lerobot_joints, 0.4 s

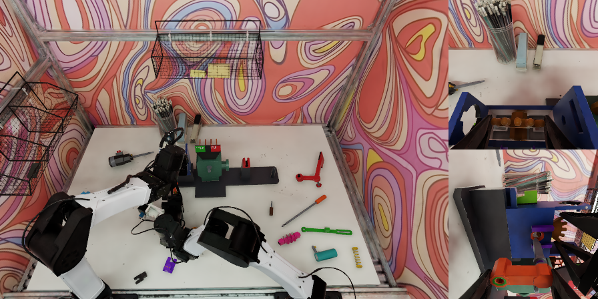R joints 67 142 77 63 66 -86, 350 118 80, 100 1 -1, 1 -5 100, 60. L joints -33 98 63 1 -32 -17, 443 121 155, 87 5 -49, 4 -100 -5, 55. Camera -129 -56 880, 64 0 -77, -1 -100 0
{"right_j1.pos": 66.9, "right_j2.pos": 141.6, "right_j3.pos": 76.8, "right_j4.pos": 63.4, "right_j5.pos": 65.6, "right_j6.pos": -86.2, "right_grip.pos": 65, "left_j1.pos": -33.4, "left_j2.pos": 98.5, "left_j3.pos": 62.7, "left_j4.pos": 1.4, "left_j5.pos": -31.6, "left_j6.pos": -16.6, "left_grip.pos": 60}

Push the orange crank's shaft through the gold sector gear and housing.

{"right_j1.pos": 66.9, "right_j2.pos": 141.6, "right_j3.pos": 76.8, "right_j4.pos": 63.4, "right_j5.pos": 65.6, "right_j6.pos": -86.2, "right_grip.pos": 52, "left_j1.pos": -33.2, "left_j2.pos": 99.7, "left_j3.pos": 62.8, "left_j4.pos": 1.2, "left_j5.pos": -31.1, "left_j6.pos": -16.7, "left_grip.pos": 47}
